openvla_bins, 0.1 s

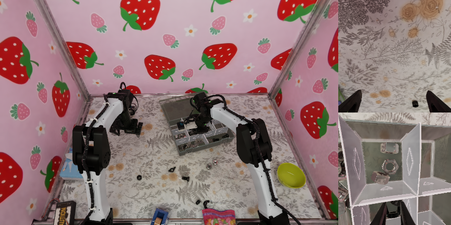R 120 96 1027, -33 51 79, -25 -86 45, 22. L -196 106 953, 2 64 77, 99 8 -9, 96. Camera 900, -2 -64 -77

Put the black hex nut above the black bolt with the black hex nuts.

130 124 121 128 128 128 56 128 128 128 128 128 128 255
